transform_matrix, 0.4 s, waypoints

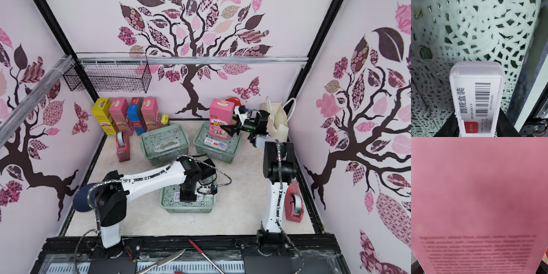R 536 -172 214, 36 93 -1, 93 -36 0, 90. L 180 11 111, 1 9 -100, -100 1 0, 39. Camera -128 -59 891, 64 -1 -77, -1 -100 0
right matrix: 0.005 0.934 0.357 0.536 0.006 -0.357 0.934 -0.172 1.000 -0.002 -0.007 0.214; gripper: 0.090
left matrix: -0.005 -1.000 0.005 0.180 -0.996 0.006 0.094 0.011 -0.094 -0.005 -0.996 0.111; gripper: 0.039

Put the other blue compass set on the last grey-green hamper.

right gripper: 0.092
left matrix: -0.005 -1.000 0.004 0.179 -0.996 0.005 0.085 0.010 -0.085 -0.003 -0.996 0.112; gripper: 0.000
